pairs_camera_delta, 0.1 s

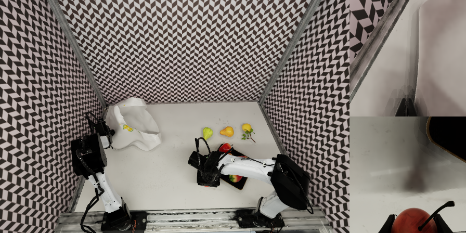R 155 331 813, 2 65 76, 99 10 -10, 41. L -416 118 1031, -27 -5 96, 91 -32 24, 2. Camera 889, -2 -63 -77

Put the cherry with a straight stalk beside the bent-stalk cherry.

R: position x=+10 y=-5 z=-4 rotation rx=+0.9 ry=+0.3 rz=+0.3 grip=-41 | L: position x=+2 y=-1 z=+0 rotation rx=+0.2 ry=+0.3 rz=+0.1 grip=-2
